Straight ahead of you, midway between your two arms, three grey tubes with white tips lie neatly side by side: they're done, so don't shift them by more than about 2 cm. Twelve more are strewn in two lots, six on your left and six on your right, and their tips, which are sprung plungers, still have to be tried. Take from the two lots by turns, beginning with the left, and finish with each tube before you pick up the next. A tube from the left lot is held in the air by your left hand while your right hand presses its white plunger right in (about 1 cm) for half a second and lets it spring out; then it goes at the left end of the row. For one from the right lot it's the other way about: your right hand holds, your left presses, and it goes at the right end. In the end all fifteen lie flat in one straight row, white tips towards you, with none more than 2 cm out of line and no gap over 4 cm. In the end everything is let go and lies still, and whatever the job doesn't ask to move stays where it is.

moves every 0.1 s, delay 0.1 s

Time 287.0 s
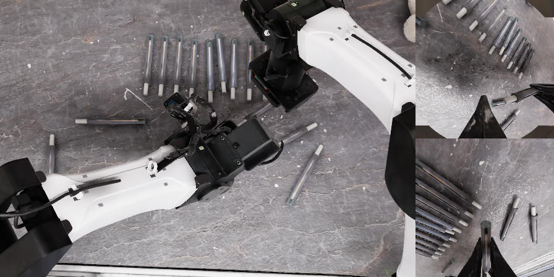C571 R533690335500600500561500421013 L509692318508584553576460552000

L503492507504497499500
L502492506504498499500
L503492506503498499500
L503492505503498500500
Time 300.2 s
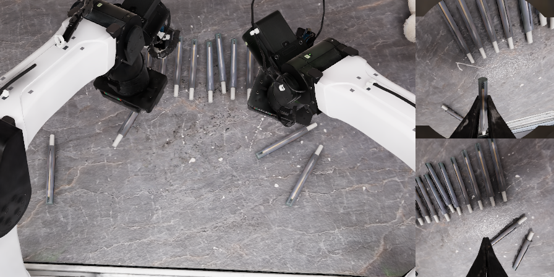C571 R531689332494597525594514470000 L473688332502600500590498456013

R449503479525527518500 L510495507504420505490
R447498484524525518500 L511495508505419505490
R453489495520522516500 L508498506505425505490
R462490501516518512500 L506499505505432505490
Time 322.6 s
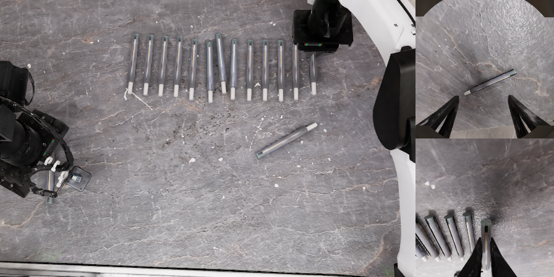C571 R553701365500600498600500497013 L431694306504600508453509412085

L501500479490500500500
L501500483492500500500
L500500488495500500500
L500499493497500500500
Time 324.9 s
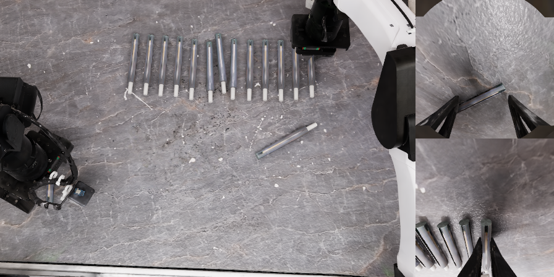C571 R553705366500600499600500497013 L431702300504600497453499412085

R501505497 L500508501
R501504497 L500506500
R501504496 L500505499
R501504496499500499514 L500505497
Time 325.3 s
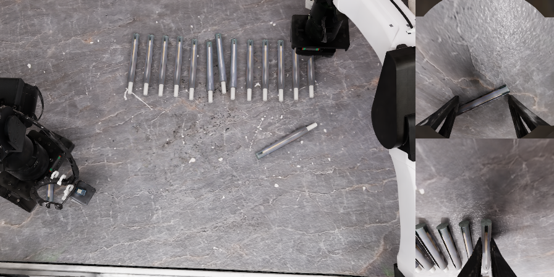C571 R553705366499600499600501497013 L431703301504600499453501412085

R501504496499500500513 L500505497
R501502498500500500511 L500504497
R497502498 L500502499
R497502498
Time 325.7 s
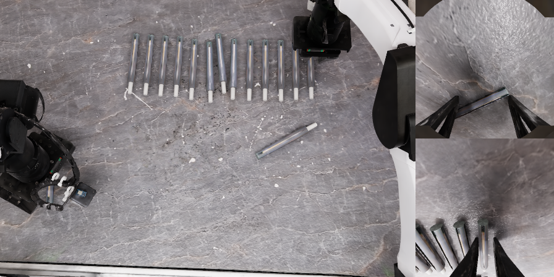C571 R554706365500600498600500497024 L431704300504600497453500412085

R497502498
R497492498 L500500500500500500460
R497482498 L500500500500500500460
R497458498 L500500500500500500460
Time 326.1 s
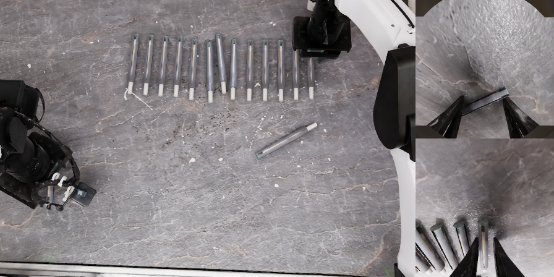C571 R554706365500600499600500497024 L431705300504600498453500412056

R497434500 L500500500500500500460
R498430502 L500500500500500500463
R500443495 L500500500500500500485
R500472483496501498500 L500500499500500500487
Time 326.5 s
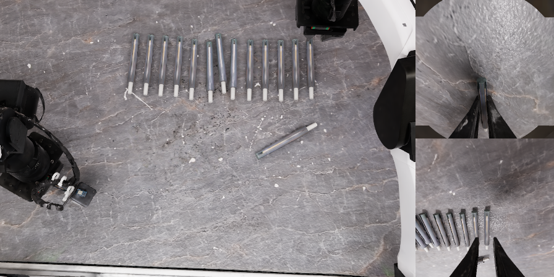C571 R553691369498600504600502497024 L431705300504600498453500412013

R498491479495502497500 L500500499500500500488
R491498476498504499500 L500500500500500500488
R483488478505507500500
R477476482513510503476 L500492500
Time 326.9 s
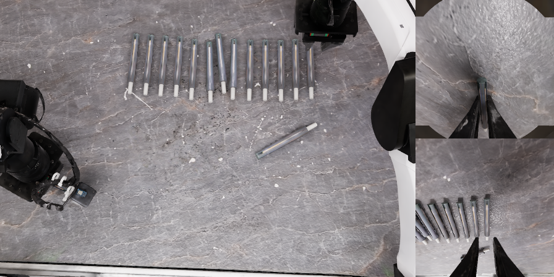C571 R552691361500600495600500495024 L431705300504600498453500412013

R471468488520512505476 L500485500
R470469491522513506490 L502466501500497500490
R470474492521514506500 L504448505501493501490
R471479493520515506500 L511448511501479501490
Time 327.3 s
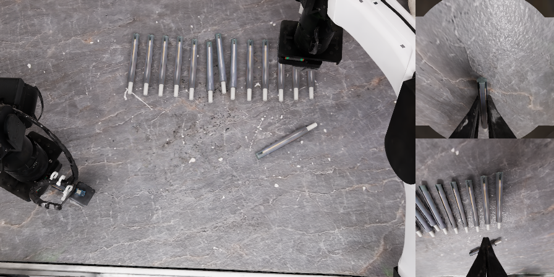C571 R543689351498600502599502488000 L431701300504600497454499411013

R472480493520516506500 L518459509498467502490
R472479493520516506500 L527479509495450502490
R472476493520516507500 L531490513495437502490
R472475494520516507500 L532496520496427503490
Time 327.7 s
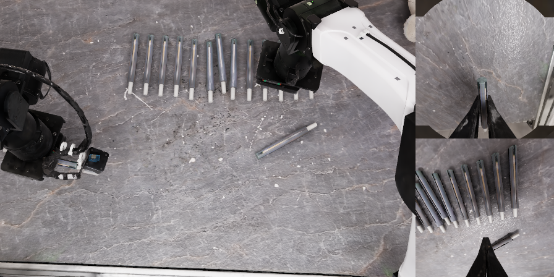C571 R534690342496599513597507477000 L439689305503600500481500402013

R473476493519517508500 L532496525498421503490
R473477492519517508500 L533495529500418504490
R473477491519517509500 L533494530501417504490
R473477491519517509500 L534495530502417504490
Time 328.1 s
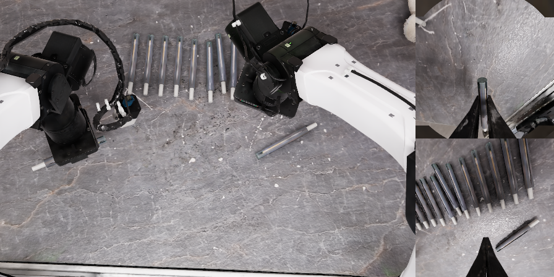C571 R525690335494597524594514468000 L451690312501600497549497413013

R473476492519517510500 L534495530502416504490
R473479492519517510500 L534495530503416504490
R473483492519517511500 L534495530503416503490
R473491491519517512500 L533495529503416503490
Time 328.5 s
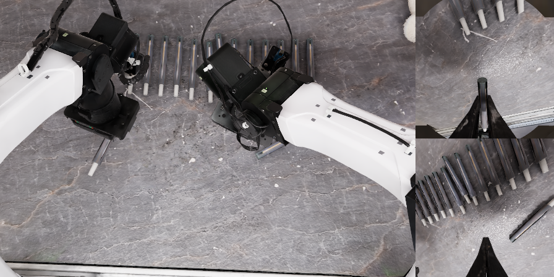C571 R516690326492593536589522460000 L464690321500600498595500470013

R473497491519517512500 L533495529504417503490
R474495495518516513500 L530496527503421504490
R475491499517515513500 L528496524503425504490
R481486505515513511500 L520497518503438504490
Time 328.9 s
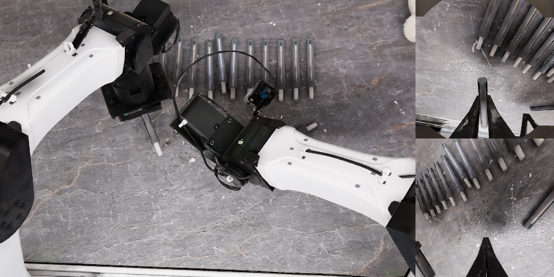C571 R509695319491589545584531455000 L475689330500600499593501536013

R486485508512511508500 L513497513502451504490
R493486510509508505500 L504497506502468504490
R497488510508506503500 L500497504501480504490
R498489510507505502500 L497497501501489504490
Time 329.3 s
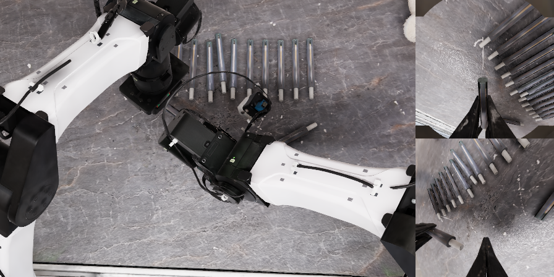C571 R504694317488584552577541452000 L481690335499600500562501579013

R498490509506504501500 L498497502501495503490
R498490508506503501500 L498497503502497503490
R499491508505503500500 L498497503502499503490
R498491507505502500500 L499498502501499503490
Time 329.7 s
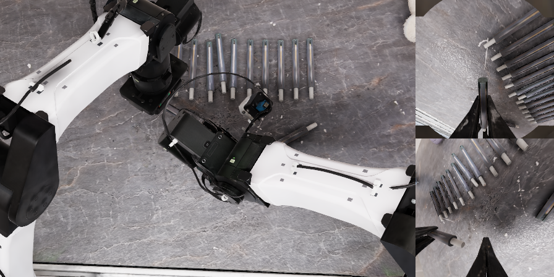C571 R504694318489583554576543451000 L481689335498600500556502583013

R498492505503501501500 L500498501
R496493504 L499500501
R496494503
R496495502
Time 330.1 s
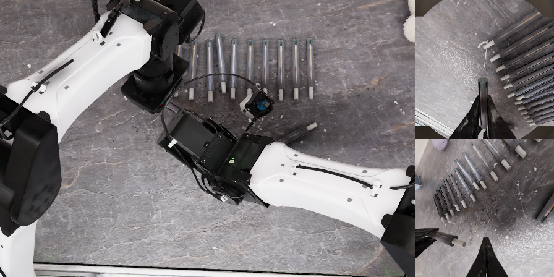C571 R505693319490582557575544451000 L481689335495600501556502583013

R498497501
hold
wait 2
R496499502
R491499505
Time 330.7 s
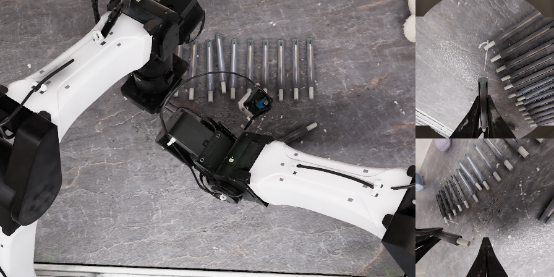C571 R504692320489581557575545451000 L480689335495600500556502583013

R482500511
R477505515
R481508513498500497500
R486507511 L502500499
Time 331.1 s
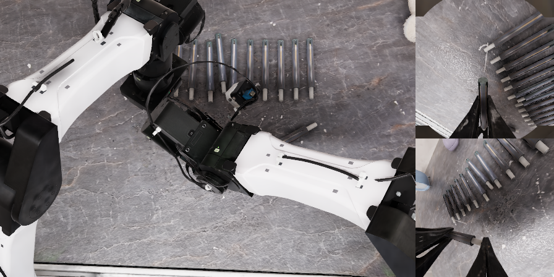C571 R498691324488581558574546451000 L479689336493600502556503583013

R492503507 L504500498
R495501505 L506500497499501497490
R496500504 L507500497499501497490
R495500505 L506500497499501497490
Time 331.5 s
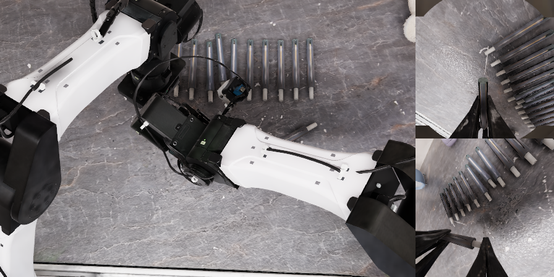C571 R496692325490582557576543451000 L478689336492600502555503583013

R495500504 L506500497499501497490
R495500504 L506500497
R495498504 L505500497
R495497503 L505500497
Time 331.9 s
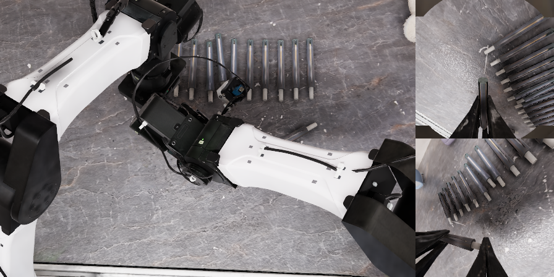C571 R496693325491582556576542451000 L479689336493600502555502583013

R495497503 L504500497
R494497503 L503500496
R494497502501500503500 L503500496
R494497502501500503500 L503500496
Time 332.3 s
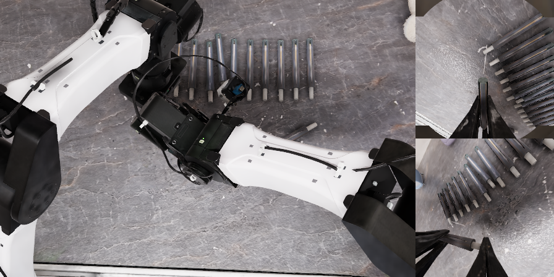C571 R496693325491582556576542451000 L479689337494600502555502583013

R494497502501500503500 L503499496
R494496502501500503500 L503499496
R494496502501500503500 L502499496
R494496502501500503500 L502499496
R494496502501500503500 L502499497
R495496502502500503500 L502498497
R495496502502500503500 L503498497
R495496503502500503500 L502498497
R495496503502500503500 L503498497
R495496503502500503500 L502498497
R495496502502500503500 L502498497
R495496502502500503500 L502498497
R502496498502500503500 L503498497
R509496494502500503500 L503498497
R526495487501497501500 L502498497
R543494481501495498500 L502498497
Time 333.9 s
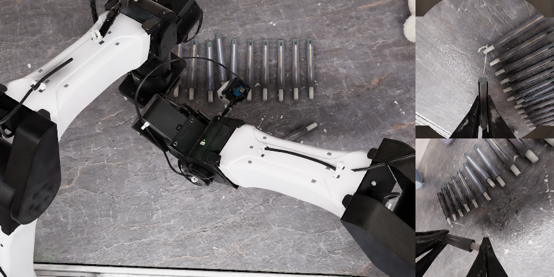C571 R496694325490582557576543451000 L480689336495600501555502583013

R557493483498484488500 L495498504500505501490
R567495490497475479500 L485498513502508504490
R580497498495462468500 L471498527504517506490
R593505494493450459500 L462498540506523507490
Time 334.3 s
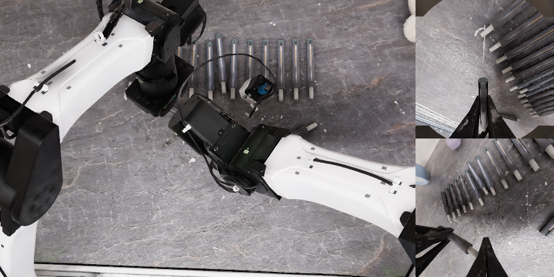C571 R507688324483580558583543464000 L484689333503600496562502578013

R590514485489440453536 L452501552507530508490
R581521475486434450536 L445506557506534509490
R558525467483429451524 L443508556506538510490
R543527461481427452500 L444508554506540510490
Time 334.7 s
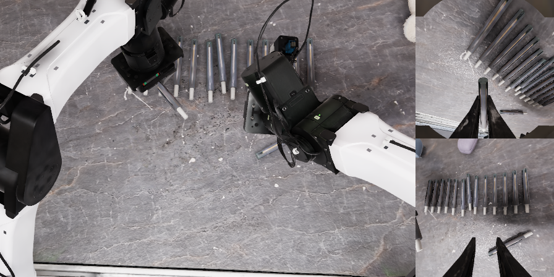C571 R528684332485584552599512508035 L479687344507600498582496557013

R530522460480426456500 L444509551506541511490
R525521462480426459500 L444511551506541511490
R527523461478427462500 L446520544505536511490
R529524459477427463500 L449528539504531511490
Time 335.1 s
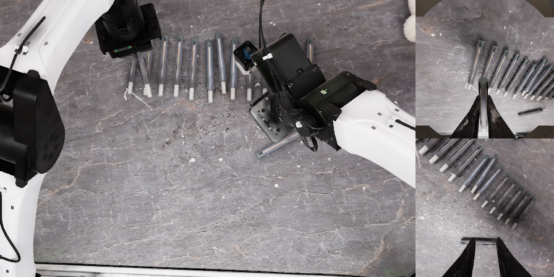C571 R530685332487591539570481568035 L471688358508600501598492521013

R528521458476426467500 L456532527503522512490
R528519457475426470500 L463532522503515511490
R528519456474431474500 L468524518504507511490
R529519455474435476500 L469520518505502510490
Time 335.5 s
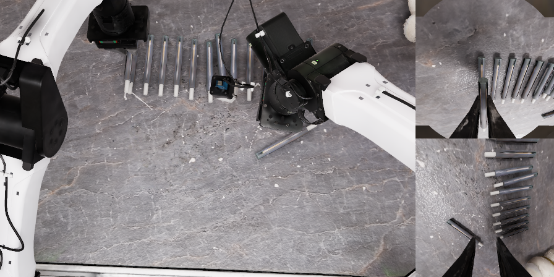C571 R529686333490596525506475597035 L466695362508600498600492496013

R528524453475449480500 L469517517505499510490
R528528453476462483500 L469515516504497510490
R528527454478477486500 L469512517505496510490
R527525457480487488500 L468512517505496511490
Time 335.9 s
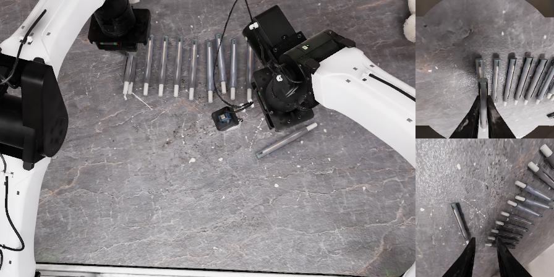C571 R529690332494599516458483589035 L466696363508600498599492492013

R527519458481493490500 L468512517505496511490
R527517458482497490500 L468512516504496511490
R528517457481499490500 L471511513503496510490
R528517456481499489500 L477508510503497509490
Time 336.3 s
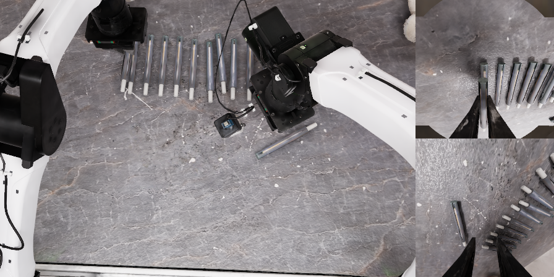C571 R529692332493599515451484585035 L463698365507600499600493494013

R528517456481500489500 L486501508503499508490
R528517456481500489500 L493496505503500506490
R526513460483500490500 L496496503502500504490
R522508466485500491500 L498497501
